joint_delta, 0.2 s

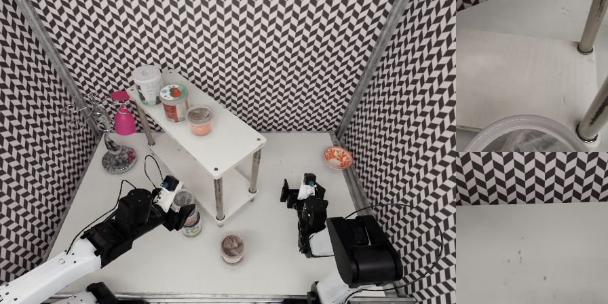R joints 4 91 14 68 5 2, 377 -297 127, 98 -4 -18, -4 -100 0, 90. L joints -39 57 36 -6 -1 1, 267 92 206, 69 -55 -47, -63 -78 0, 71. Camera -107 -48 883, 64 0 -77, 0 -100 -1

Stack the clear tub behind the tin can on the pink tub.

L495488477551497498459
